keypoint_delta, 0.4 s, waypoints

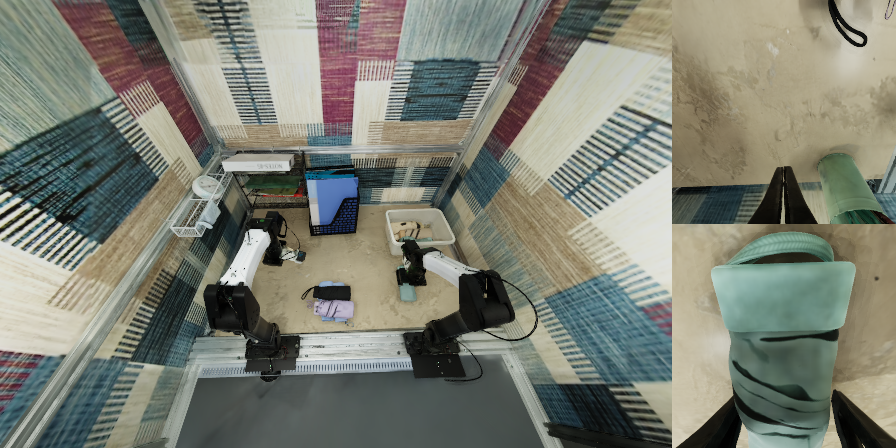R 314 864 348, 0 100 -1, 100 -1 -4, 70. L -237 721 385, -3 100 4, -11 4 -99, 0. Camera 889, -1 78 63, 100 1 0

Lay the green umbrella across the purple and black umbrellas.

R500500500496500500504500500 L465487496501500504504499503
